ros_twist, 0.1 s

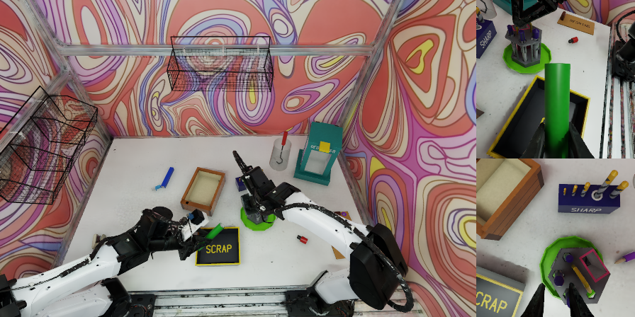R 291 -109 139, 49 19 -85, 33 -94 -2, 26. L 166 40 134, 23 -82 -52, -92 -36 15, 20. Camera -124 -49 874, 64 -2 -77, -3 -100 0

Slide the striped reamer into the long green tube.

right_twist: {linear: {x: 0.002, y: 0.004, z: -0.033}, angular: {x: -0.03, y: 0.03, z: 0.00}}
right_gripper: {position: 0.025}
left_twist: {linear: {x: 0.000, y: 0.000, z: 0.000}, angular: {x: 0.00, y: 0.00, z: 0.00}}
left_gripper: {position: 0.000}
